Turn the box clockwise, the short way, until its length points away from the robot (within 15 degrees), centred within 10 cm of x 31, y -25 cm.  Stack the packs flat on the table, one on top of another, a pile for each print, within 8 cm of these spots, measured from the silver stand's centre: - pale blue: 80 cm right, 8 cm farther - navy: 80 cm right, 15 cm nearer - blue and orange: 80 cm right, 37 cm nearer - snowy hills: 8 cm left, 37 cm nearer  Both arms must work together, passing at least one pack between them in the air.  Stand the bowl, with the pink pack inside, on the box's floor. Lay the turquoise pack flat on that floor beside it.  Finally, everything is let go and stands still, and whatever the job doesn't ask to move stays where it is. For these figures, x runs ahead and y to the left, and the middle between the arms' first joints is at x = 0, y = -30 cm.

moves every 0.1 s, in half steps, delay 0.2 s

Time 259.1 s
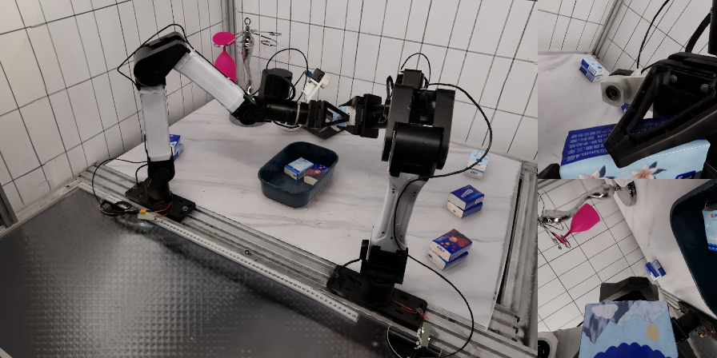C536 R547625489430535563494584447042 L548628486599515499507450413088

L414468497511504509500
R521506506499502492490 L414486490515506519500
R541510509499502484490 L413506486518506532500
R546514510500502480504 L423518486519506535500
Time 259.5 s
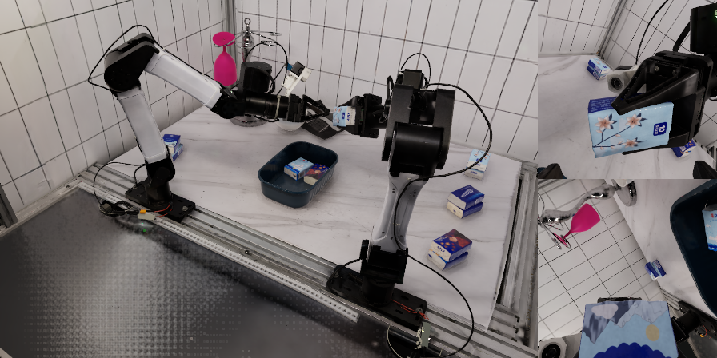C536 R547625489430535563494584447042 L535622487599515501508455411088

R562532507496502472500 L418524485519506537500
R570546504493500467500 L416528488518506542500
R572548505491500466500 L422520490518504539500
R577550501492498461500 L419506491520504536500
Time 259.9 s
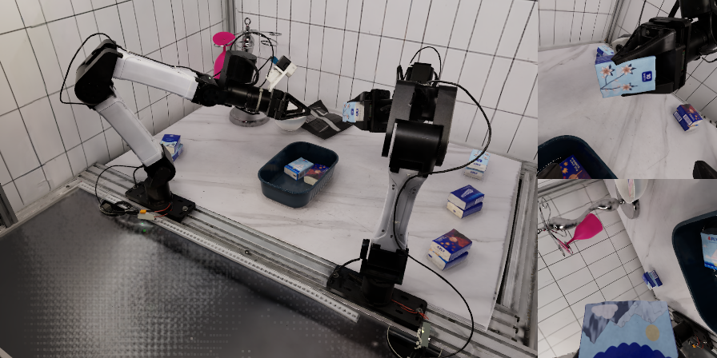C536 R555624491435539565502587450042 L523621485596528502512465407088

R577552498490498460500 L413500492523504535500
R572550498491498463500 L418502495520502533500
R575550497490498460500 L412502496520502536500
R578552497490496460500 L410504496522502537500
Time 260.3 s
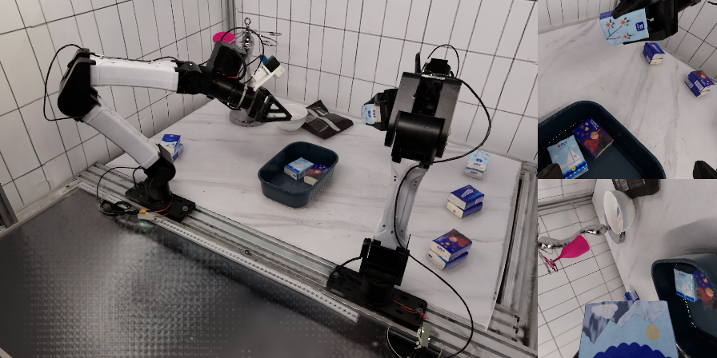C536 R568627494444550566516585450042 L511622483590543503514477404088

R572548498491496463500 L414506494520502536500
R577548498489498461500 L415504496520500533500
R580550498490498460500 L420504496518500532500
R574546499491498463500 L430504496517500528500
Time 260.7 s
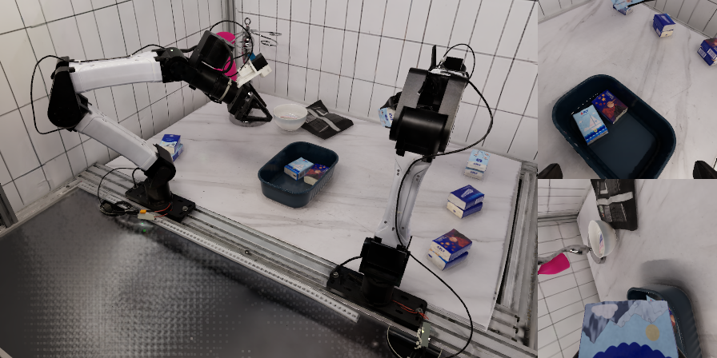C536 R581631496456560566534580450042 L498621482582556508515492402088

R581546499489498461500 L451500498511500521500
R583548500490498460500 L470500497506500512500
R577544501491498463500 L484496498502500507500
R580546501491498463500 L491492498
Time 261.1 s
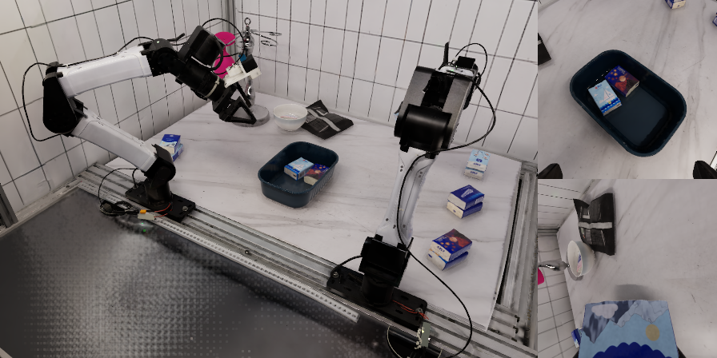C536 R592633498467567567546573450042 L490621482576564512516500401088

R586546503490498460500 L496488499
R580542504491498463500 L497486500
R583542503492498461500 L498486499
R588542507493498460500 L498492499
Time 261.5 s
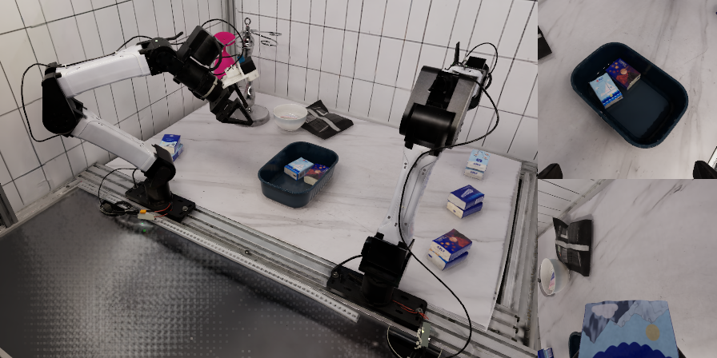C536 R604637500480572566559563449042 L489622482574566512516501401088

R585538507495498461500
R591538509494500458500
R593538511494500458500
R587534511495500461500
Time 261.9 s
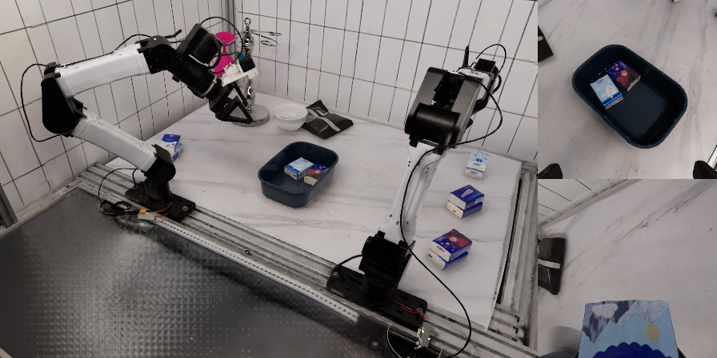C536 R616641501493575565569551449042 L489621482575565513516501401088

R593536511496500459500
R596536510496500456500
R590534511496500459500
R593532513496500459500
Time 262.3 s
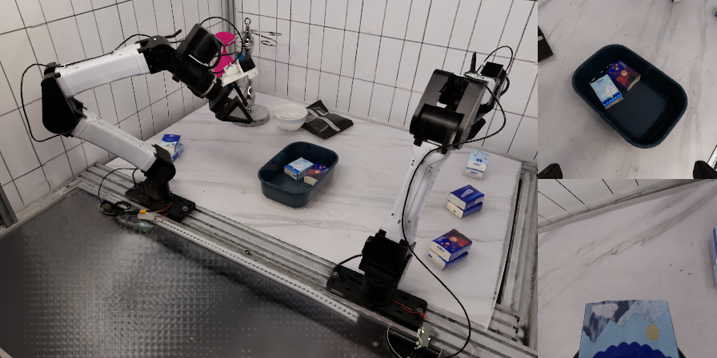C536 R628644503507575565577537449042 L489621482575565513516501401088

R597530514496500456500
R591528512496500459500
R593536511496502459500
R588542510496502462500
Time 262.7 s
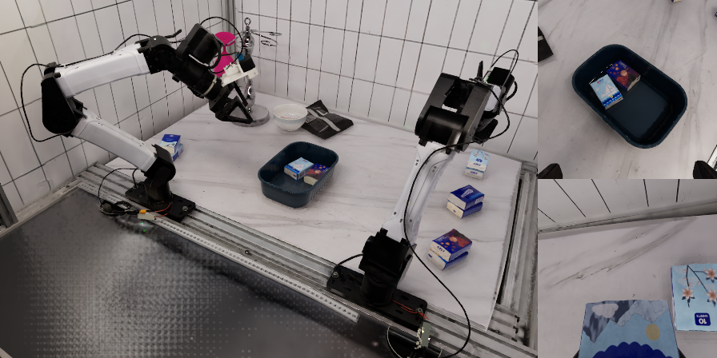C536 R643648506523572565584520449042 L489621482575565513516501401088

R581542512498500463500
R564536509497500470500
R546536505497500478500
R532536504498502483500
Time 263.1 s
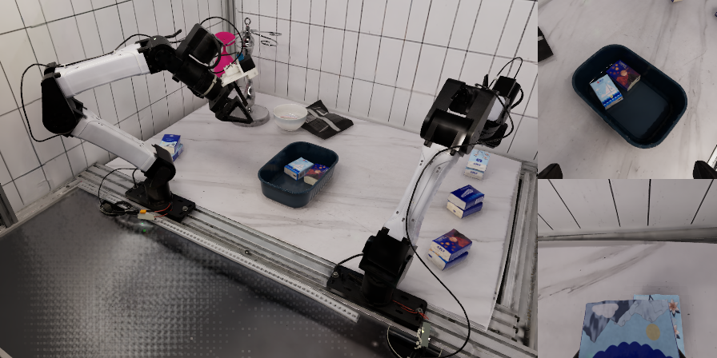C536 R652653507532569565586508449042 L489621482575565513516501401088

R523542503499502489500
R517550498495502494500
R510558493494502498500
R509564489493502500500
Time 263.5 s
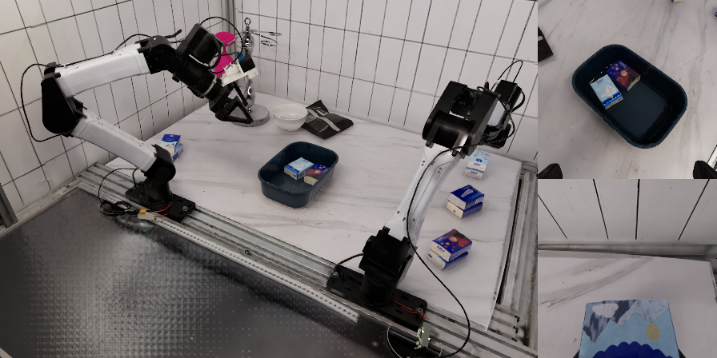C536 R657653509538564567586502450042 L489621482575565513516501401088

R507566488493502500500
R509564489493502500500
R509562489492504501500
R506554489492504501500
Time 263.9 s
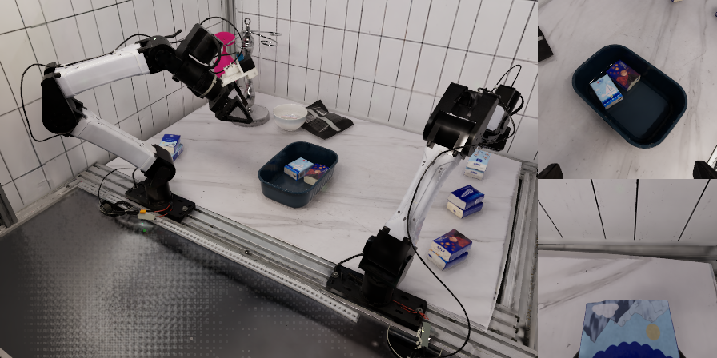C536 R657656509538563567587501450042 L489621482575565513516501401088

R504548488492504501500
R503544487492502501500
R503544487492502501500
R501546486492502501500
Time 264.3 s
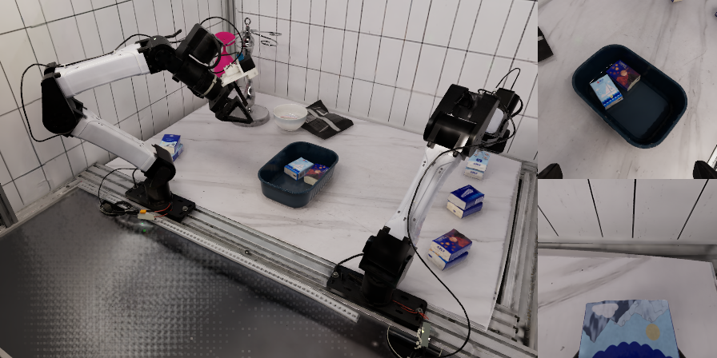C536 R658658510539563567586500450042 L489621482575565513516501401088

R501546486492502504500
R500542487492502504500
R502528491495502504500
R501510496
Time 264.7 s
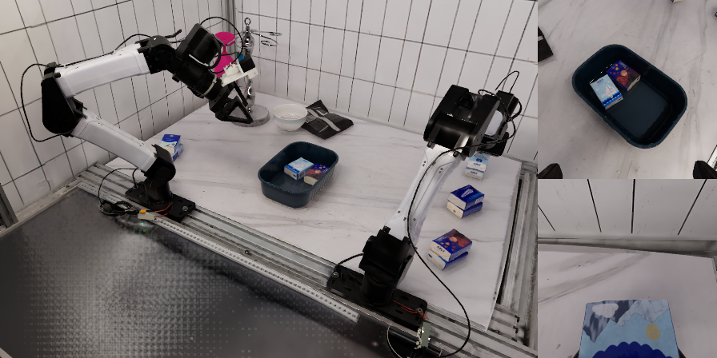C536 R658662509539565566586500449042 L489621482575565513516501401088

hold
R499496502
R499496502
hold
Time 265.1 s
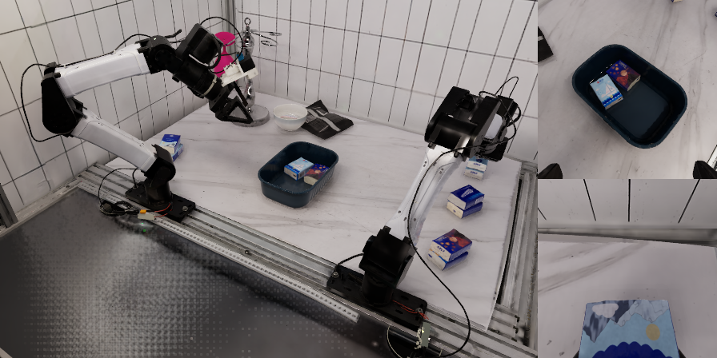C536 R658664508539566564586499449042 L489621482575565513516501401088

R499496502
R499496502
R499496502
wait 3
R500496500500500500540
R500496500500500500540
R500496500500500500524
hold
hold
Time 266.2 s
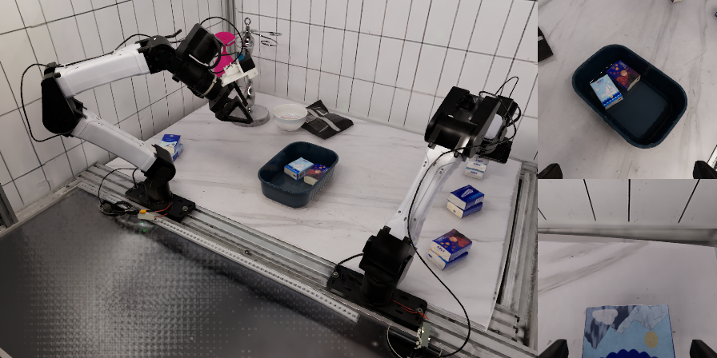C536 R658664508539566564586499449080 L489621482575565513516501401088

hold
R500496500
R496472492
R491450483
R469420471498496496500
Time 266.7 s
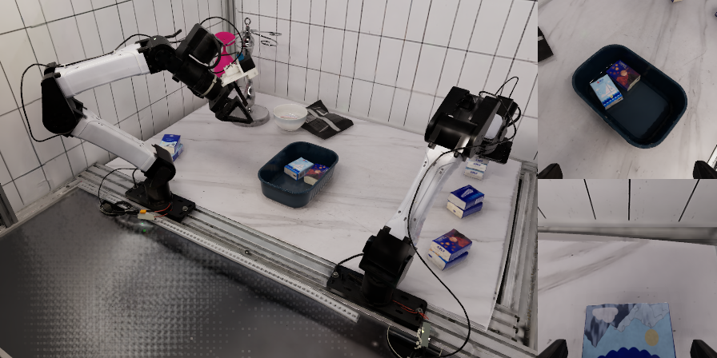C536 R658664508539566564586500449080 L489621482575565513516501401088

R451388462496490495500
R427406467490482493500
R413444476486474492500
R404494484480470497500
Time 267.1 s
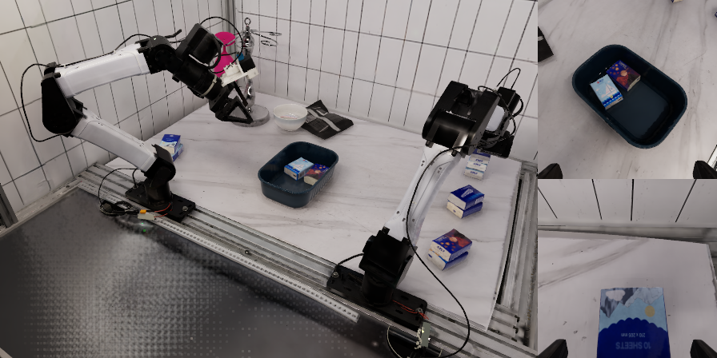C536 R654651503539566564587497450080 L489621482575565513516501401088

R394528490473466499500
R394526490473466499500
R403512486478468496500
R404496487479466494500
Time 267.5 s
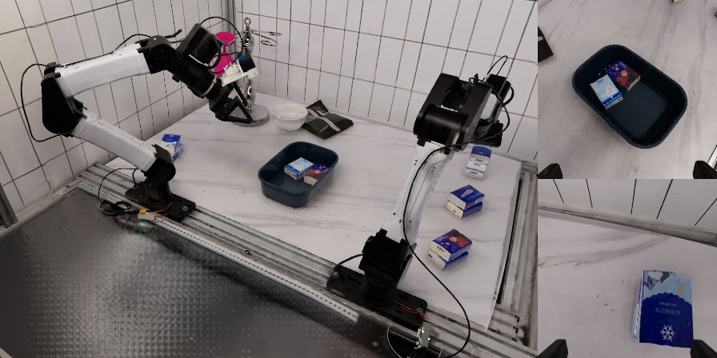C536 R642651502532571562592492462080 L489621482575565513516501401088

R403492489480466493500
R409496488480468493500
R404504484478468493500
R403508481476468495500
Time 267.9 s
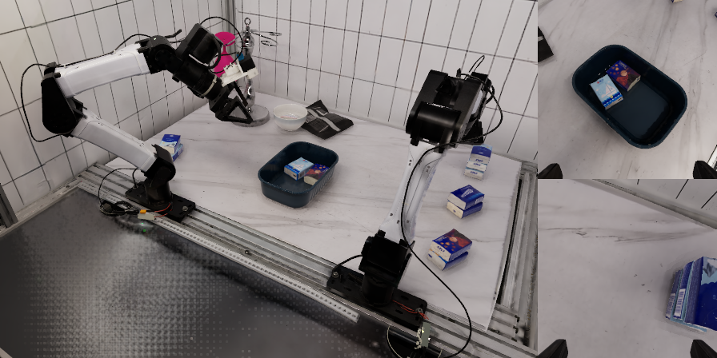C536 R628652502523577560597487478080 L489621482575565513516501401088

R410508479476470495500
R407508479476468495500
R404508477476468495500
R410508476476470495500
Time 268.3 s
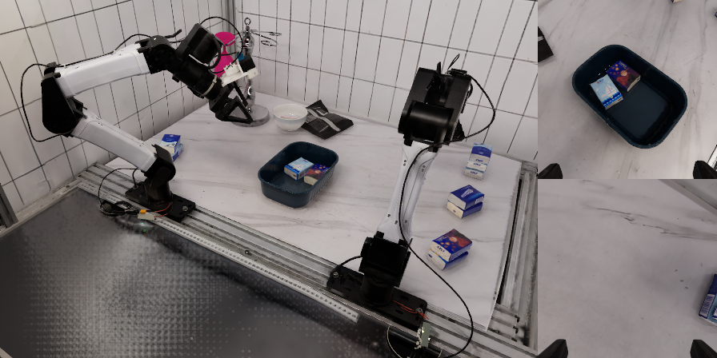C536 R614653502516582555599484496080 L489621482575565513516501401088

R407508477476468495500
R407508474475468493500
R413504476476470495500
R411500478478470493500
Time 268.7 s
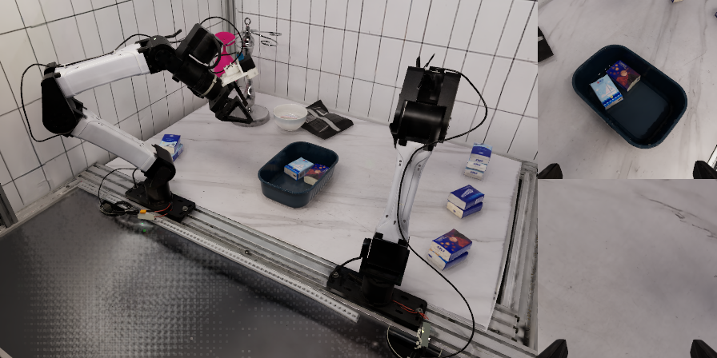C536 R600654501510587548597482513080 L489621482575565513516501401088

R413496479478468493500
R419490484480470493500
R417492484479470494500
R415500483476470495500
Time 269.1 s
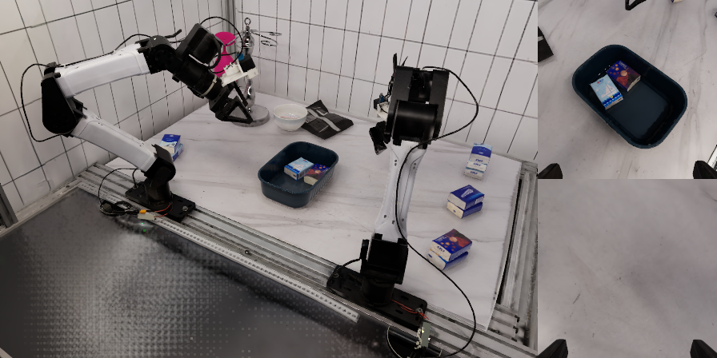C536 R586656500505592539593482531080 L489621482575565513516501401088

R420508479476470495500
R416518478474470495500
R415526476469470494500
R420528476469470494500
